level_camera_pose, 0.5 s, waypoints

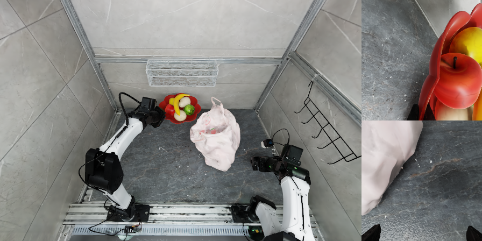R 416 705 330, -2 80 60, 100 0 3, 92. L -94 633 565, 38 68 63, 55 -71 44, 4. Camera 872, 0 76 65, 100 -1 0
R604676332498580560600500503092 L476658391538568563555429544004

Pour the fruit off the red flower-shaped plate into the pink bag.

R604676332498580560600500503093 L488657385528568568566435538000
